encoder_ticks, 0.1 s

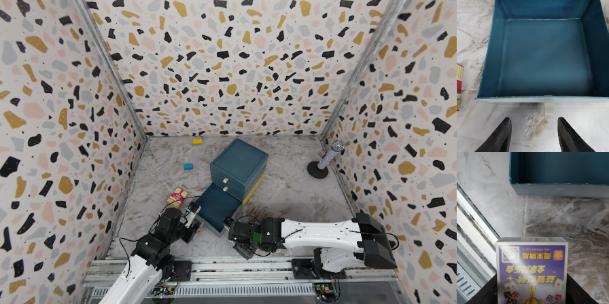R joints 79 85 59 -47 8 24, 83 -3 94, 20 24 -95, 81 -59 2, 59. L joints -25 23 16 -38 8 9, 167 198 82, 57 -42 -70, -60 -80 -1, 50. Camera -121 67 885, 64 -2 -77, -1 -100 1
2946,3017,2719,1508,2135,2322,59,1761,2313,2236,1611,2140,2145,50

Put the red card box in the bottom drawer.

2847,3167,2881,1518,2095,2207,55,2029,2536,2356,1654,2320,2385,63
